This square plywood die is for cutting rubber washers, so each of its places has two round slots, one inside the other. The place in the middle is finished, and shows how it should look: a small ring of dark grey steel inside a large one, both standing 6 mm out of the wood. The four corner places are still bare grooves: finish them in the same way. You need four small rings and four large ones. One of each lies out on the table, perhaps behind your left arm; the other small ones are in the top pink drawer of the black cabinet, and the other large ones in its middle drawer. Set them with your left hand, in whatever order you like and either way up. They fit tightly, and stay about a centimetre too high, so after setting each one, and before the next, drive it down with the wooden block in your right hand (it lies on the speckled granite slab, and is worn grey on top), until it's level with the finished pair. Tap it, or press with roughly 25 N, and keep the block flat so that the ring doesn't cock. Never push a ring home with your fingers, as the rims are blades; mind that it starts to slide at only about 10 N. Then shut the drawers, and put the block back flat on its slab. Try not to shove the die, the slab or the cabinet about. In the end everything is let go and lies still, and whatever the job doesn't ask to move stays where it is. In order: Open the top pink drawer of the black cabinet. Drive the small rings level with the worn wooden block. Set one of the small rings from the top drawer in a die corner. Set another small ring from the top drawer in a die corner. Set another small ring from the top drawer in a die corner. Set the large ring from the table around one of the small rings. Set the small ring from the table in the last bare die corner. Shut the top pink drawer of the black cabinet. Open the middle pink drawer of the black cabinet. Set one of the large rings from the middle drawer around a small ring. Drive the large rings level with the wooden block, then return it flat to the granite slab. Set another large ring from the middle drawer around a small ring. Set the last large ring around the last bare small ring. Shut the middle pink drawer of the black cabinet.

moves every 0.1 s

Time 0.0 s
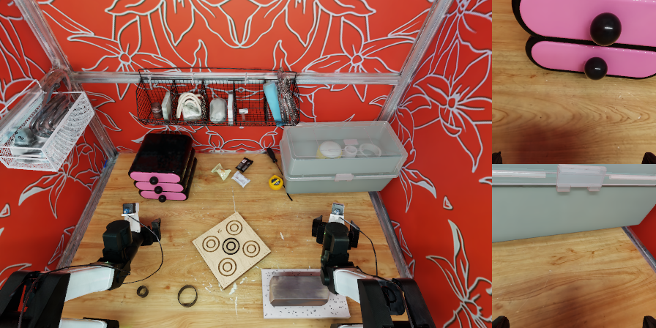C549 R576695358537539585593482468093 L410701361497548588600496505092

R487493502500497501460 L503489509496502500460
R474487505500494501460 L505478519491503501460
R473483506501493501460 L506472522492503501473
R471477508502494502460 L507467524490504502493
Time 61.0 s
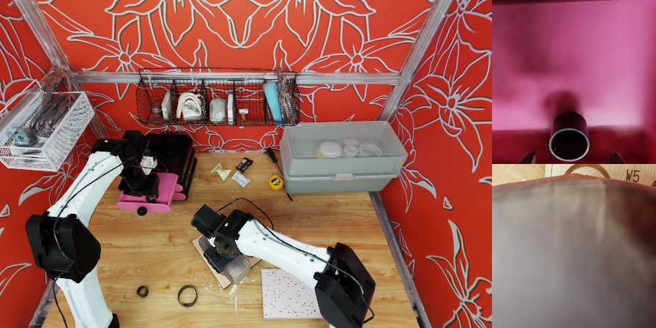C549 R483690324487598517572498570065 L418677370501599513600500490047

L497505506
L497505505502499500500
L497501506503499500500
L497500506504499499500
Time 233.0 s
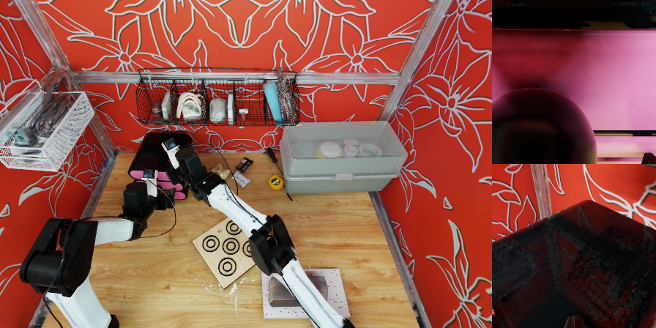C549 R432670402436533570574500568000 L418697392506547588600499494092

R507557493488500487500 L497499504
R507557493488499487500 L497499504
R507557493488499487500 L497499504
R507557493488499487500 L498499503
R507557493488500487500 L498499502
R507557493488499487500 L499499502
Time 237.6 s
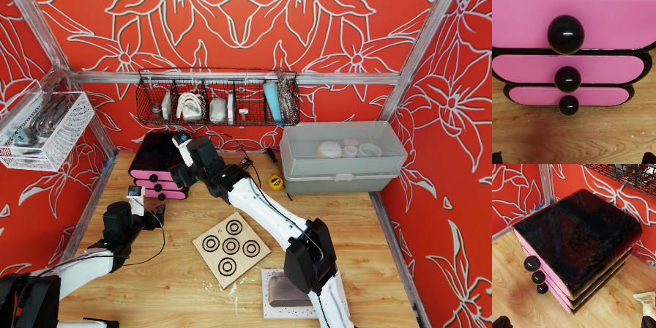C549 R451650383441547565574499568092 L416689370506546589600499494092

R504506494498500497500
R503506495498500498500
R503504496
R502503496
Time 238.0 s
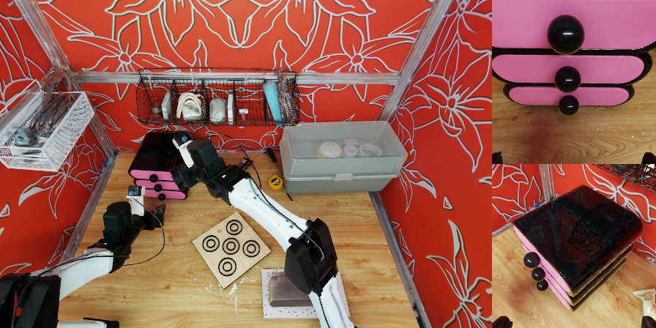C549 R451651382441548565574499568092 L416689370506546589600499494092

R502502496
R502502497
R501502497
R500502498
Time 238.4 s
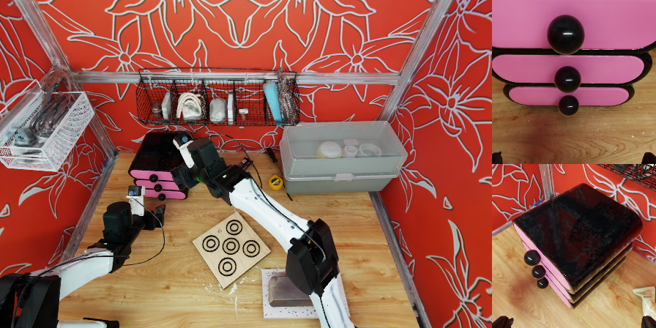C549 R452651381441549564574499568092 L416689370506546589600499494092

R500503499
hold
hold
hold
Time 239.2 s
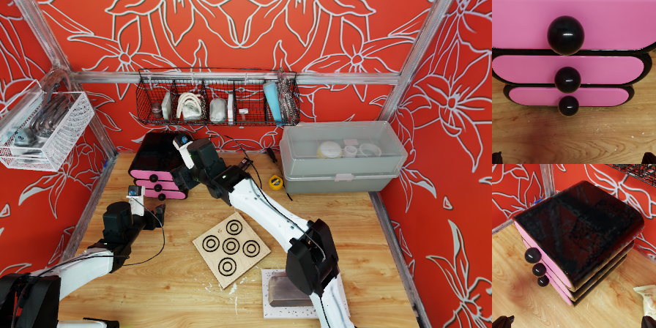C549 R452651381441550564574499568092 L416689370506546589600499494092

hold
hold
hold
hold
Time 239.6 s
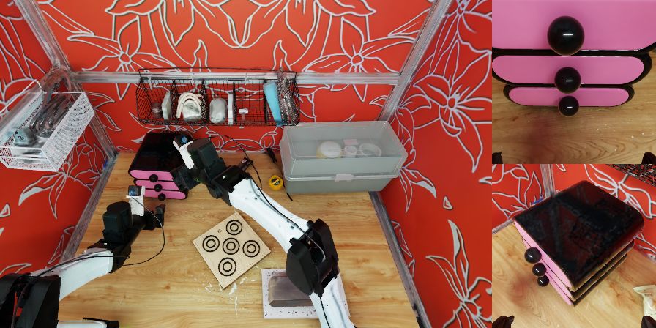C549 R452651381441550564574499568092 L416689370506546589600499494092

hold
hold
hold
hold
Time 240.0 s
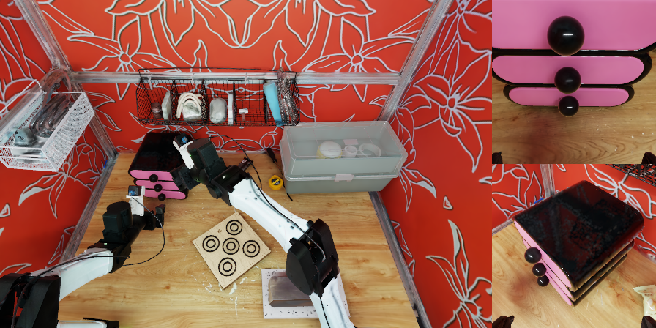C549 R452651381441550564574499568092 L416689370506546589600499494092

done
